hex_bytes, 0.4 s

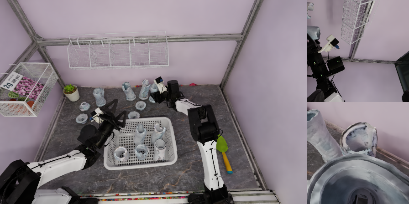R 5 767 719, -63 41 66, 74 6 66, 58. L -157 592 460, 44 -17 88, -24 -97 -6, 88. Camera 876, -1 77 64, 100 1 0

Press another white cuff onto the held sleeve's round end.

8287E791F85185C7F3CED800800800800800800001
